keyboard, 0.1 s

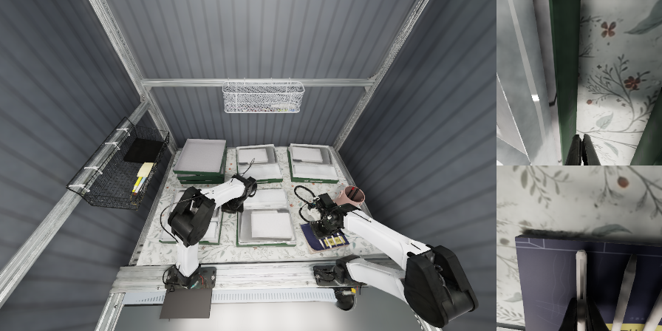R 319 766 210, -3 100 -1, 97 3 24, 7. L -109 751 314, -41 91 -1, 91 41 1, 0. Camera 798, 0 78 63, 100 1 0

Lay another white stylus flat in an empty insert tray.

R> d1 r17 s2 x7 L> a7 f1
